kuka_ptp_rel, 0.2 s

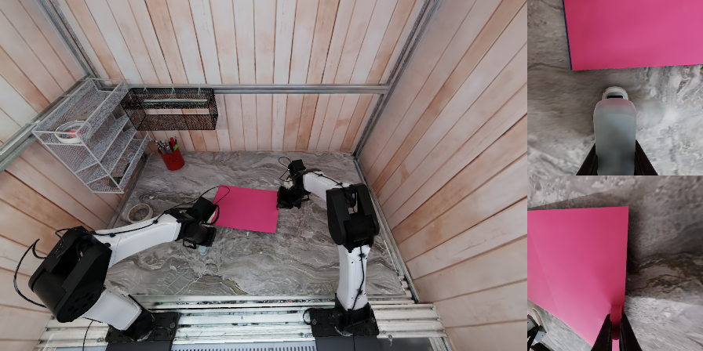R joints 13 122 85 -42 -25 27, 409 -136 36, 7 45 -89, -18 -87 -46, 8. L joints -32 94 50 -34 -5 -18, 272 155 33, 23 -3 -97, -22 -97 -2, 28. Camera -51 -59 800, 64 -1 -77, -2 -100 0

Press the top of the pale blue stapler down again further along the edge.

R: PTP_REL {A1 -0.04, A2 0.24, A3 -0.30, A4 0.48, A5 -0.01, A6 -0.04}
R: GRIP(0.0)
L: PTP_REL {A1 -1.28, A2 -2.10, A3 -2.38, A4 0.04, A5 -0.68, A6 -1.29}
L: GRIP(0.0)
